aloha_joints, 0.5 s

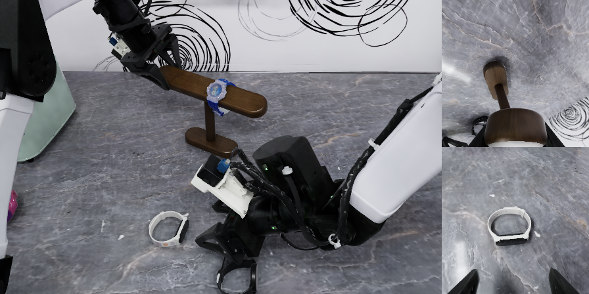R joints 54 95 24 35 -15 -10, 186 22 47, 26 78 -57, 95 -32 0, 70. L joints -14 134 130 -72 25 -73, 477 122 150, 11 -46 -88, 81 -47 35, 46. Camera -198 -20 541, 76 5 -65, 5 -100 -2
[-0.240, 2.337, 2.275, -1.264, 0.433, -1.265, 0.50, 0.939, 1.658, 0.422, 0.618, -0.258, -0.166, 0.76]

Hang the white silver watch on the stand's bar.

[-0.240, 2.337, 2.275, -1.264, 0.433, -1.265, 0.44, 0.992, 1.817, 0.510, 0.695, -0.235, -0.157, 0.76]
